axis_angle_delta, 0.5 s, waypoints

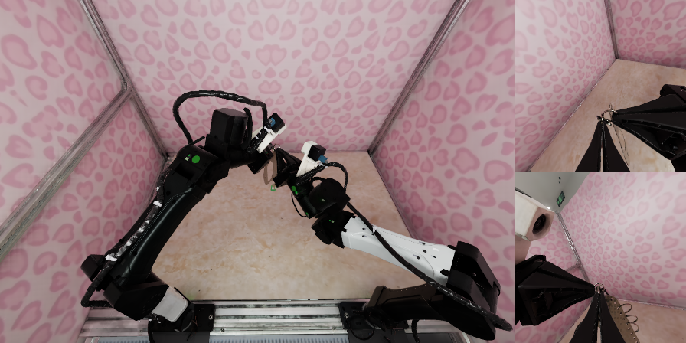R 355 -4 400, 84 46 29, 54 -76 -37, 2. L 365 26 411, 65 -61 -46, -76 -57 -31, 2. Camera -49 60 800, 64 0 -77, -1 -100 -1

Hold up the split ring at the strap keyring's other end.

right position: 0.0 -0.2 0.3; rotation: 0.87 0.33 0.37 5.3; gripper: 0.0
left position: 0.1 0.0 -0.3; rotation: 0.77 0.60 -0.21 0.4; gripper: 0.0
